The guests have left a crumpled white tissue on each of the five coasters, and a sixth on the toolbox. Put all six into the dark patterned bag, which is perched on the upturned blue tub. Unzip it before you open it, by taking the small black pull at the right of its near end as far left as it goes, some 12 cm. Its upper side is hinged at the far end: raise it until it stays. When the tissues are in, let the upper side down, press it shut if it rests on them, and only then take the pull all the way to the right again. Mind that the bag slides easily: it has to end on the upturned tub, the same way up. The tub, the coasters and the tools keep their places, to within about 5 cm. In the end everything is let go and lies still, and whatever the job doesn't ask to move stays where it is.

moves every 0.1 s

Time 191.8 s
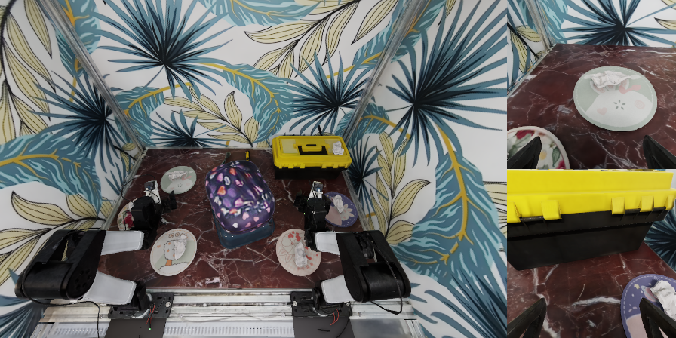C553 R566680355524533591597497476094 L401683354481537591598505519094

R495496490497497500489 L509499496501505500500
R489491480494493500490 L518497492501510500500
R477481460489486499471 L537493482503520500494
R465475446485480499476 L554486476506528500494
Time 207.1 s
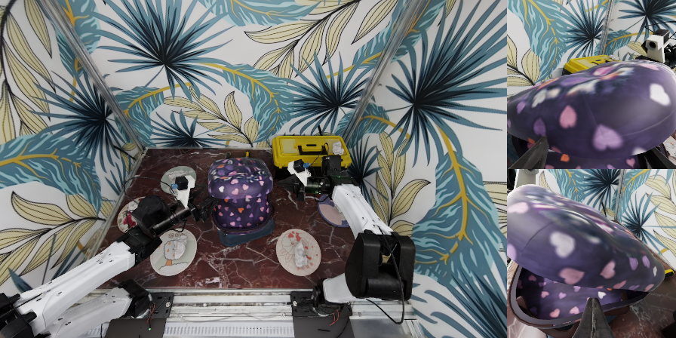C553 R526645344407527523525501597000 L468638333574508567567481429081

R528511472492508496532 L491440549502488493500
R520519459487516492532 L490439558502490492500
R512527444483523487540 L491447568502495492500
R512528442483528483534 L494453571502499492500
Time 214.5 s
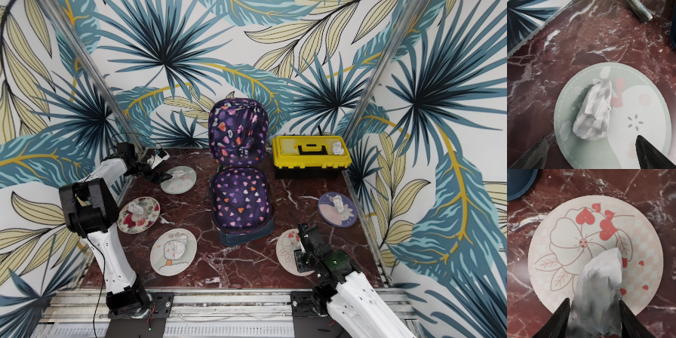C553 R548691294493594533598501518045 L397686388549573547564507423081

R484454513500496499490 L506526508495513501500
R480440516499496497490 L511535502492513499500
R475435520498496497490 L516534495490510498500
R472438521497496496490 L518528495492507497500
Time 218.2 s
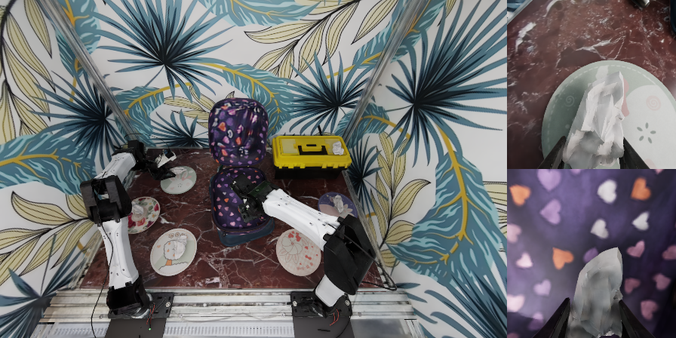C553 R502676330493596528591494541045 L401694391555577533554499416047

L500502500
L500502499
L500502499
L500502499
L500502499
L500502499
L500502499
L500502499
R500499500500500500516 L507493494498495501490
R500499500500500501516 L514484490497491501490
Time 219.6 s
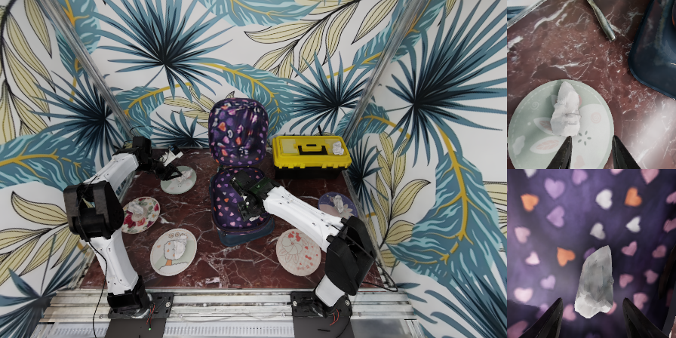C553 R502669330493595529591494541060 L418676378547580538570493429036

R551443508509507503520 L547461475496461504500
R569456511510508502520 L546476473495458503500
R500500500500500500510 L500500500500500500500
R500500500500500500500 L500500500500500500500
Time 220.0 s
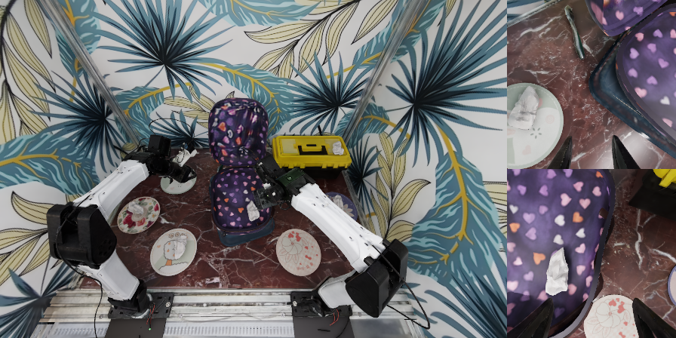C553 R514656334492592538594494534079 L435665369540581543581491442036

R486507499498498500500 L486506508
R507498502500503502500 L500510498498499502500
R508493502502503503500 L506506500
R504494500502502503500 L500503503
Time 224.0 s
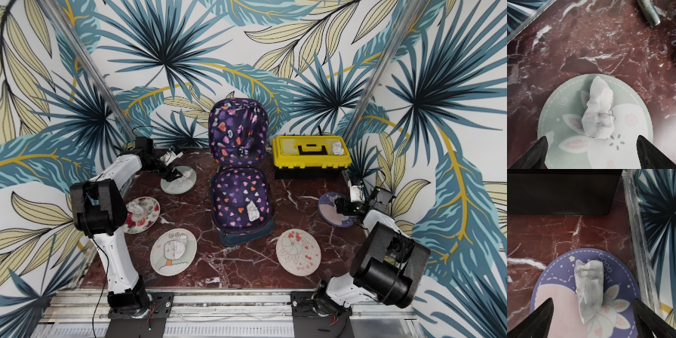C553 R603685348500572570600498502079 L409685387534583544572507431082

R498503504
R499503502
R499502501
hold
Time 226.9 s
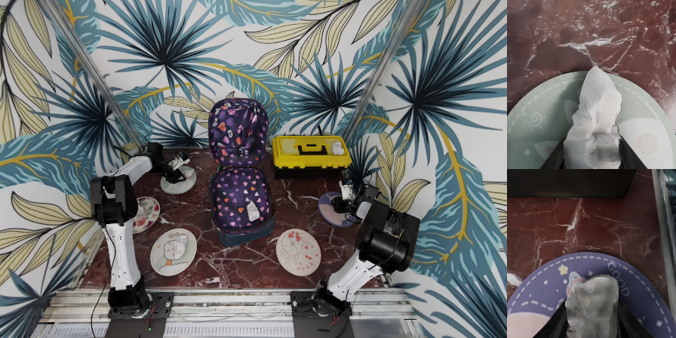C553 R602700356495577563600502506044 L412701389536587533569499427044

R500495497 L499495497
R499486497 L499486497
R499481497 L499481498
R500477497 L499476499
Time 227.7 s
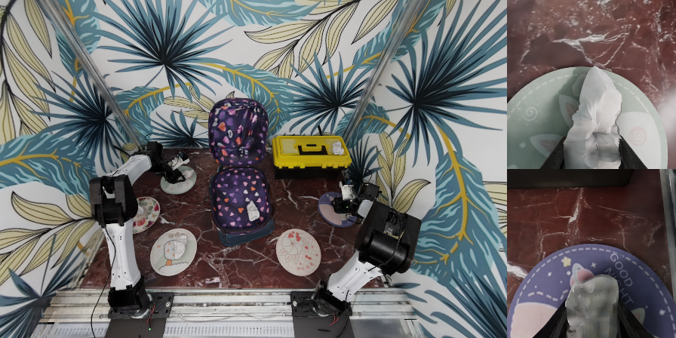C553 R601700354494581558600505504044 L412700387536588529569496428044

R503478506506499497500 L498481505503500501500
R503478506506499497500 L498481506504500501500
R503479507507499497500 L498483506504500501500
R503483508506499497500 L499487503
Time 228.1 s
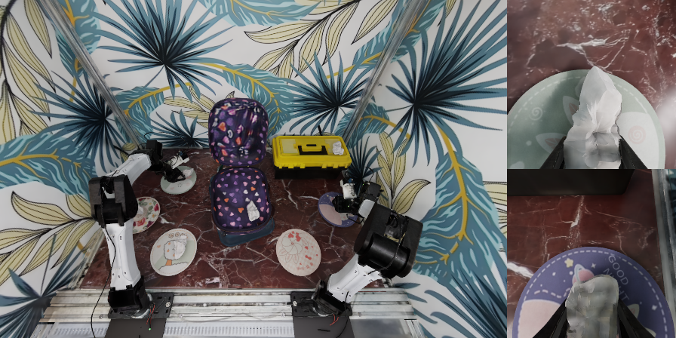C553 R601696354495580560600503504044 L412698388536588530569496427044

R503490506504499498500 L499488502
R502496505503499499500 L499489503
R502497505 L499490503
R501498504 L499495502
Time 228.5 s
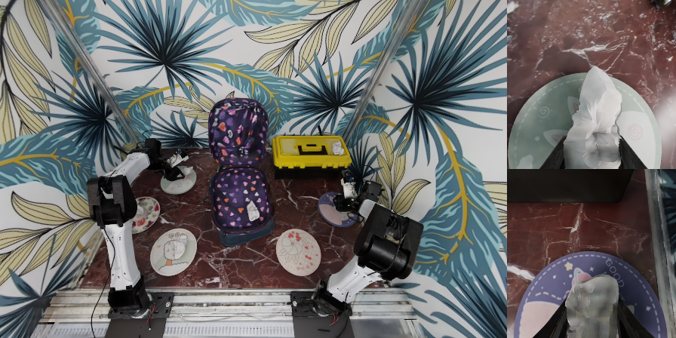C553 R602695355496579561600502504044 L411695388536588532569498427044

R500498503
L500502499
L500503499
L500503499
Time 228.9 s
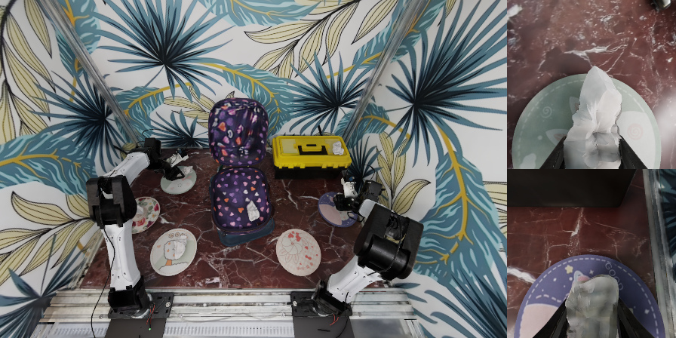C553 R602694356496578562600502505044 L411694389536588532569499428044

L500503499
L500502499
L500503499
L500503499
L500503499
L500503499
L500502499
L506493495499495500500
L511484491499490500500
L524463482500480501500
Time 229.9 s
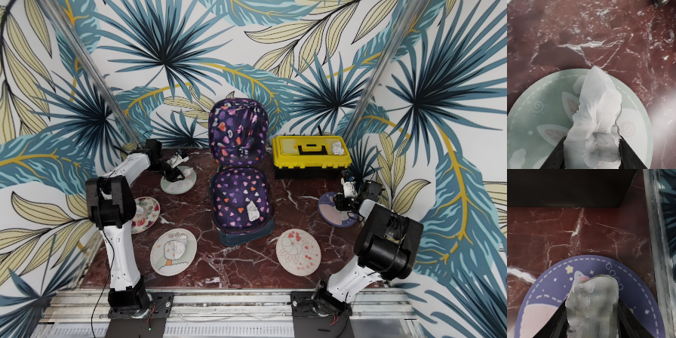C553 R602694356495578562600502505044 L413694385533589531572497431044

L533442480502471501500
L541433476504465501500
L542436476504460501500
L542454470503457500500
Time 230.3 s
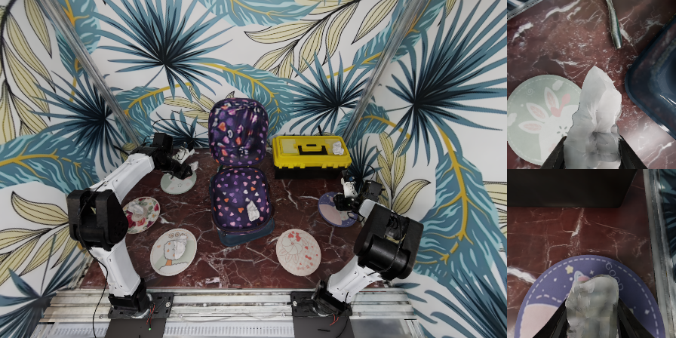C553 R602694356495578562600502505044 L430672376522588543588501453044

L542471465501454499500
L543484462500453499500
L543486465501452499500
L547491474502456499500
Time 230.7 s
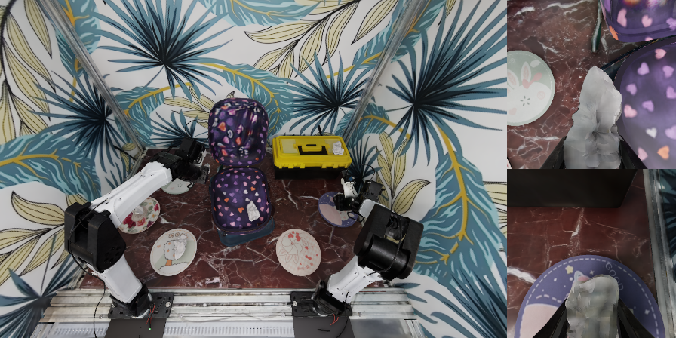C553 R602694356495578562600502505044 L451665362506588547599500486044

L549494483503461498500
L552503501505467498500
L553520511504472498500
L537541511497479504500
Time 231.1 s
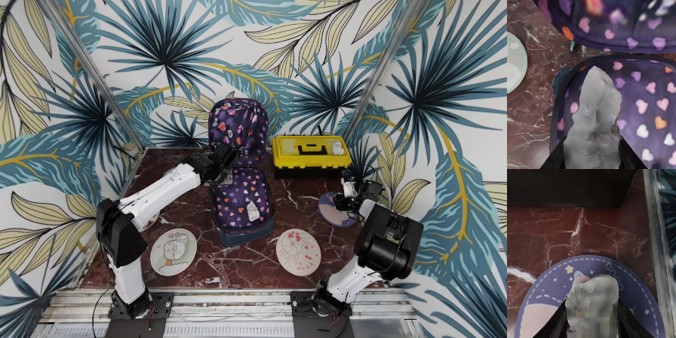C553 R602694356495578562600502505044 L472664361499586552599495511044

L521550509492484508500
L504542505491489510500
L495532503493492509500
L490519500496495507500
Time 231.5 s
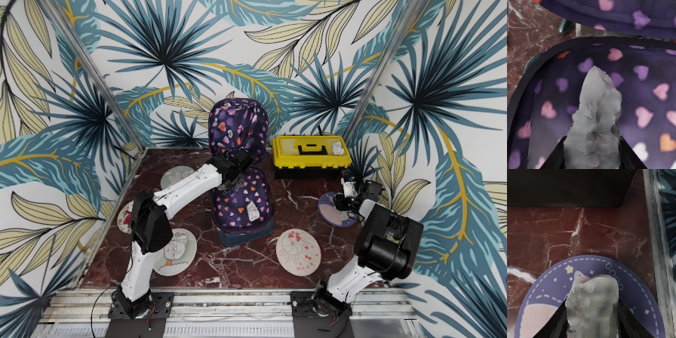C553 R602694356495578562600502505044 L478675361491589544598501519044

L491511501498496506500
L493509503499497505500
L494509503500497505500
L494509504500497505500
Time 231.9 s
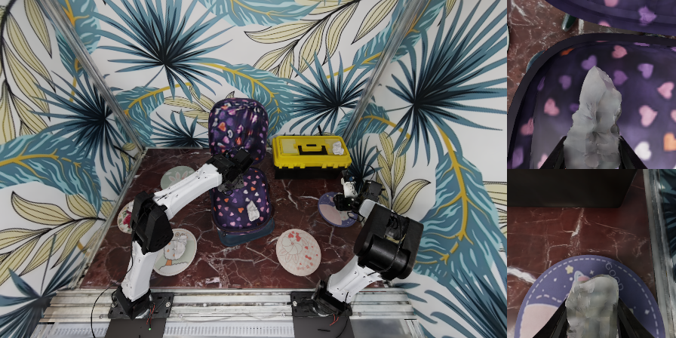C553 R602694356495578562600502505044 L477675361489590543598502520044

L494510504500497505500
L496509504500498504500
L497507502500499503500
L498502501
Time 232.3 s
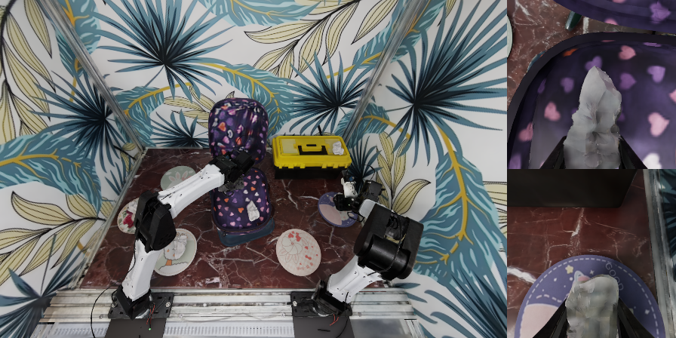C553 R602694356495578562600502505044 L476678362485589543598506521044

hold
hold
hold
hold
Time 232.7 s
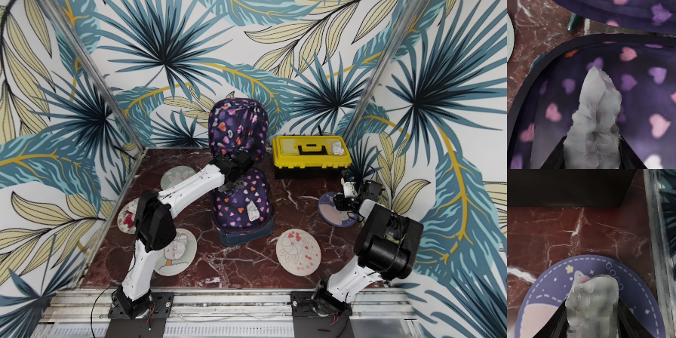C553 R602694356495578562600502505044 L476678362485589543597506522044

R492493499 L500499500500500499516
R483484499500502500500 L500499500500500499516
R465466498499504499500 L498488499500498500511
R451448497500506498500 L496477499500496500500
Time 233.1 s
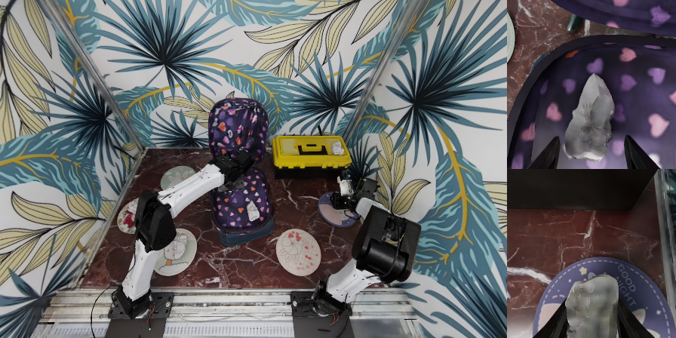C553 R595690357495579561600502506044 L476676362485589543597506522059

R443440494500508498500 L484457497501491499506
R443443490499510499500 L471447493501487500506
R443456487497513500500 L446466486500483502520
R441463487497514500500 L425484481500480503517
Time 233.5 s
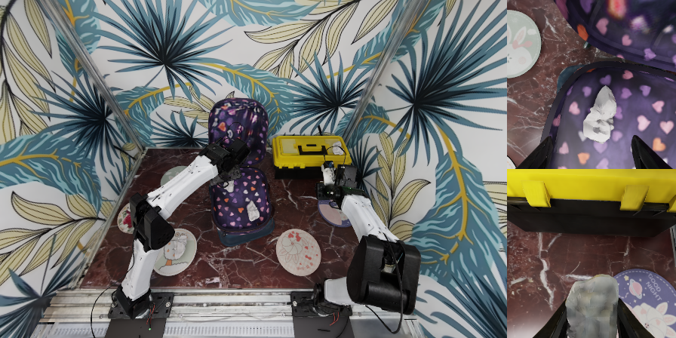C553 R572671357497578563600499506044 L469664361481588543594503534077

R438472487498515500500 L414501477500479503510
R438476488500516500500 L417502483505478499500
R439479490501517499500 L426504490510479497500
R440479491503518499500 L430508492511479497500
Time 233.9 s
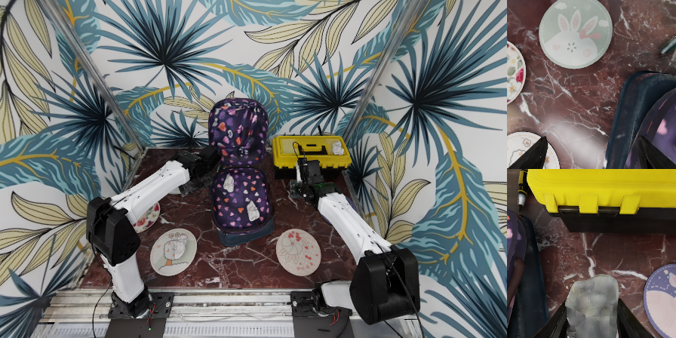C553 R544665353498579561600499504044 L440668353468588535583509555082

R441479494504519499500 L431511493511480497500
R441484496504519499500 L431512494511481497500
R442491496503519499500 L430511493511481498500
R442494495504519500500 L430510493511481498500
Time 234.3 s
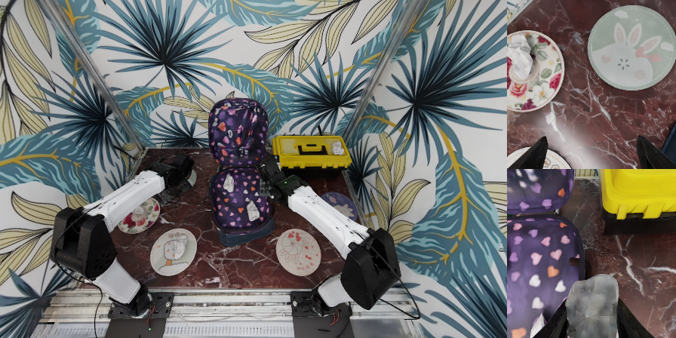C553 R518661352502578562600500497044 L415675348461587530568505573082

R450506496504518500500 L431511493510482499500
R456517496504517499500 L430513492510483499500
R479532498500515496500 L431514492509484500500
R494539500497513493500 L432514492509485500500
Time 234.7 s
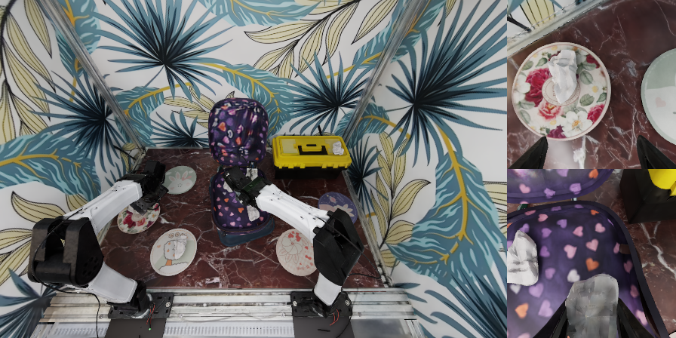C553 R500669350509580560599498489044 L390682343454585524548502587082

R507530501497510494500 L443510496508488500500
R509519503499508495500 L452508497508491500500
R509504504502506497500 L470504501507496499500
R508498504503505498500 L481504501505499499500
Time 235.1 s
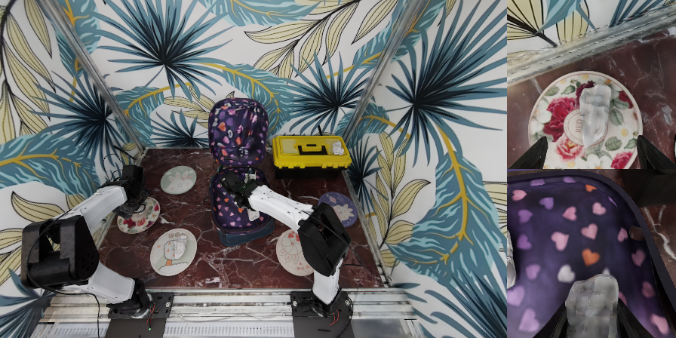C553 R500677349514582555599494485044 L374685340449583521535498594082

R508496504504504498500 L493502503504502499500
R508496504503504497500 L500502503503503498500
R508496504503504497500 L503502502502503498500
R508496504503504497500 L503502501501503498500
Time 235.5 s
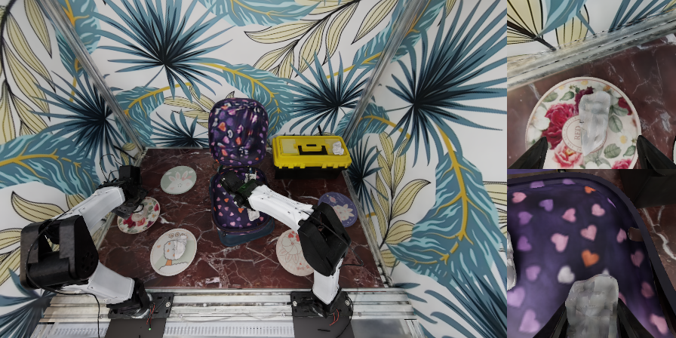C553 R501676349514582556598494484044 L372685341449583523535496594083

R507497503503504498500 L502502500501502498500
R505499502502503498500 L502502500501502498500
R503500501 L502501499
hold
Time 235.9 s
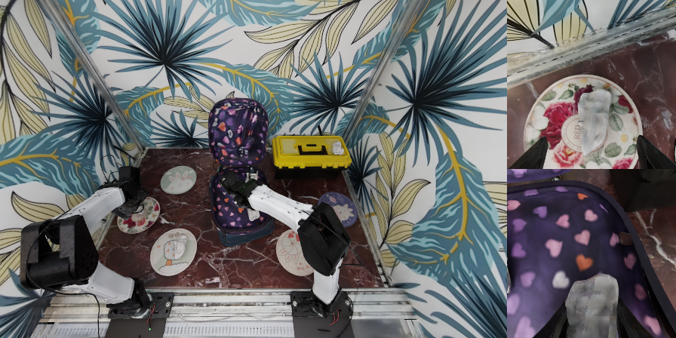C553 R502676350518580557598492481044 L373686341451584523536495593083

L501497500
L500496501
L500497500
L499499500
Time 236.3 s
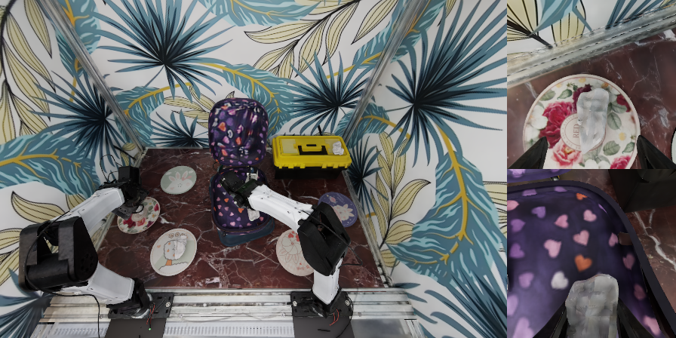C553 R502676350518580557598492480044 L373685341451584525537494593083

hold
hold
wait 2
R500500500500499500516 L496509503498501500500
R500500500500499500516 L492519506496501499500
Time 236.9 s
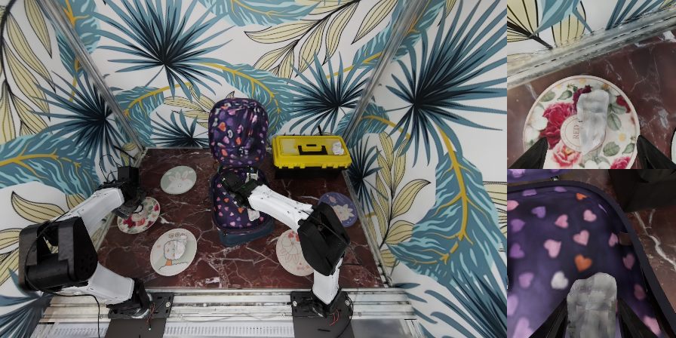C553 R502676350518580557598492480054 L372685341451583525537494593083

R501489500500499500511 L489529508495502498500
R502477501 L489536509493502497500
R509454503501499501500 L492532509494502497500
R517435505502499501500 L494527509496502498500
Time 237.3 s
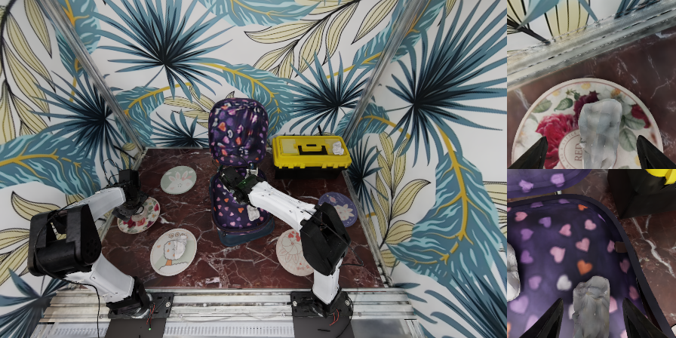C553 R503669352518580558598492480059 L369695342453586519537500593083

R537432506502499500508 L495519510498502499494
R553434506503498501508 L496515510499501499494
R568449506502497500512 L497512508499501499491
R571463509501495500509 L497511507499500499494
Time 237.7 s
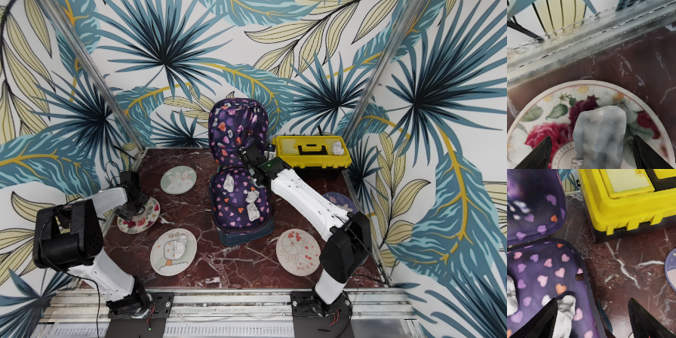C553 R521650358520577561597495475073 L368699343454587518538501593073

R569477511501493500512 L498508507499500499489
R564486515500492500508 L498507507499500499491
R559490522502491501500 L498506507499500499487
R557489528504490502500 L498506506499500499491
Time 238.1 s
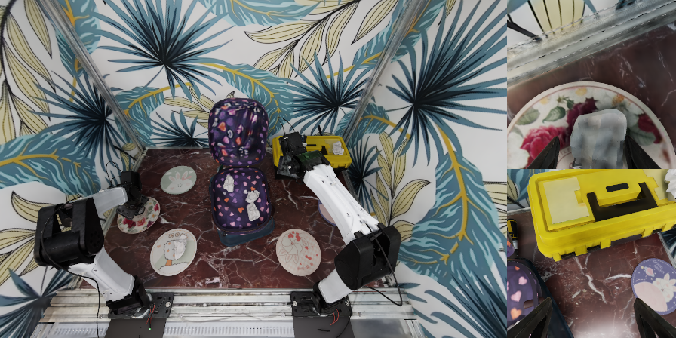C553 R547646364522577559596494473082 L368700343454587518538501593058

R555489531505489502500 L499505505499500500478
R554489534506489503500 L499505505499501500482
R551489539507488503500 L499505505499501500491
R551489544507488502500 L499505504499500500494
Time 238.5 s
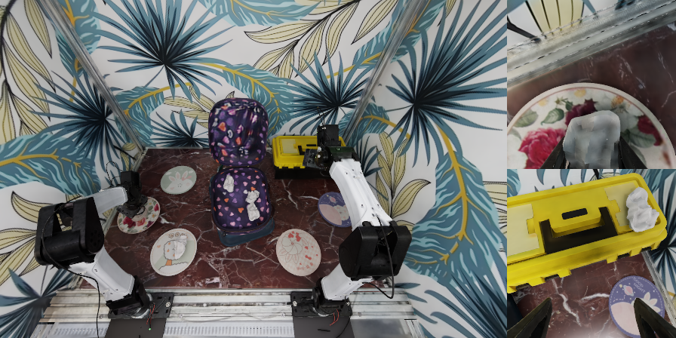C553 R571645373521577561596496473082 L367700343454587518538501592044

R550490545508488502500 L500495504499500500494
R550490543508489502500 L500484503500500500494
R543489538508490502500 L501480500499500499504
R535488534507490501500 L501480497
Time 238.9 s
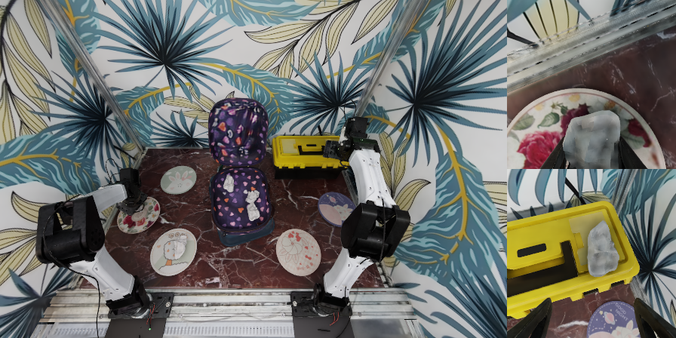C553 R592645384519575563596498474082 L367698346455587518538501592044

R519489525506490501500 L502484495
R509491518505491501500 L502487495
R498495509503492502500 L501489496
R494495506503493502500 L501489497
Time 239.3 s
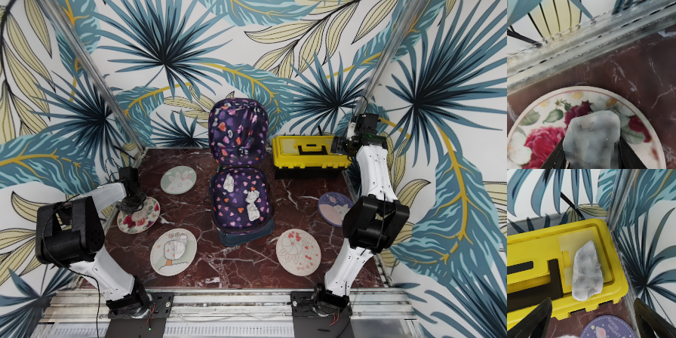C553 R598644389517573566597498477082 L367697345455588516538503592044

R492496505502494501500 L501489498
R494496505503495501500 L500490499
R494495505503495501500 L500494500
R494495505503496501500
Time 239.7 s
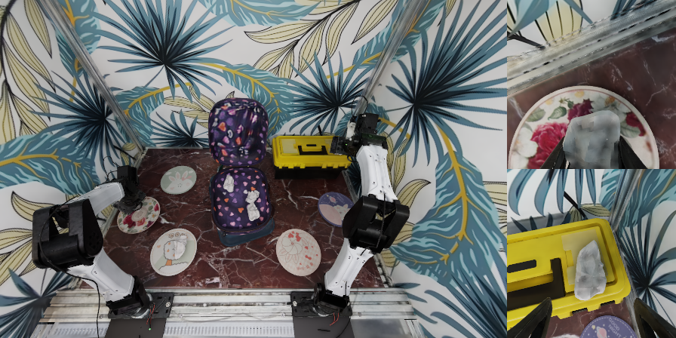C553 R597644389515573567598499479082 L367694344455588517538502592044

R496496504503496501500
R497496504502498500500
R499496503
R500497502
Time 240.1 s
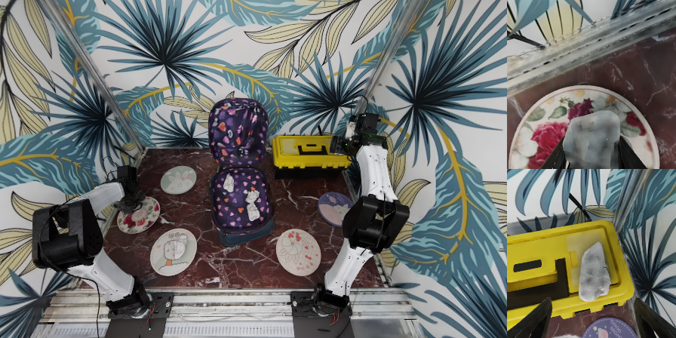C553 R596643390513572568598500482082 L367694344455588517538502592044

R500497502
R500498501
hold
hold
